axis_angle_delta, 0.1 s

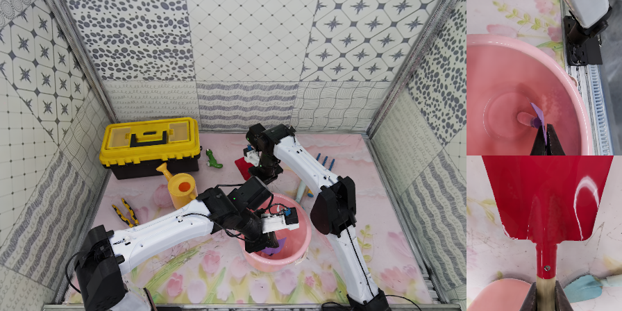R 397 -46 101, -2 8 -100, 52 -85 -8, 18. L 154 -55 191, -14 -63 -76, -98 -1 18, 4. Camera -108 56 889, 63 0 -78, 0 -100 0

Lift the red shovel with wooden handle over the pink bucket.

right position: 0.1 -0.3 -1.6; rotation: -0.47 0.86 0.20 2.2; gripper: 0.0
left position: -0.3 -0.2 -0.9; rotation: 0.09 -0.89 0.44 0.5; gripper: 0.0
